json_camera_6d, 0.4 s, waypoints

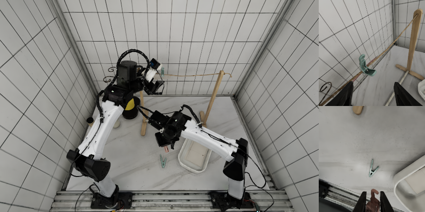R 24 185 761, -15 49 86, 93 -22 29, 19. L -7 -131 693, 66 -34 66, 64 73 -26, 60. Camera 896, 0 -64 -76
{"right": {"position": [0.024, 0.185, 0.761], "rotation": [-0.335, -0.842, 0.424, 0.930, -0.224, 0.290], "gripper": 0.019}, "left": {"position": [-0.007, -0.131, 0.693], "rotation": [0.392, -0.597, -0.700, 0.636, 0.726, -0.263], "gripper": 0.060}}

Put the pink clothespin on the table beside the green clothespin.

{"right": {"position": [-0.040, 0.265, 0.808], "rotation": [-0.173, -0.782, 0.598, 0.984, -0.118, 0.130], "gripper": 0.013}, "left": {"position": [-0.007, -0.135, 0.677], "rotation": [0.393, -0.550, -0.736, 0.605, 0.758, -0.243], "gripper": 0.060}}
